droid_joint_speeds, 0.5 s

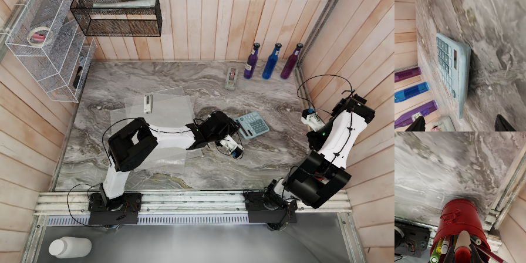R joints -40 76 71 -82 -1 -59, 166 -444 169, 4 0 -100, 32 -95 2, 10. L joints -60 117 72 8 0 90, 277 -172 77, 40 -70 -59, -29 52 -80, 69. Camera -165 -12 924, 46 -1 -89, -1 -100 0

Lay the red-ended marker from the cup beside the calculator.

[0.31, 0.05, 0.51, -0.26, 0.03, 0.29, 0.93, 0.00, 0.00, 0.00, 0.00, 0.00, 0.00, 0.26]
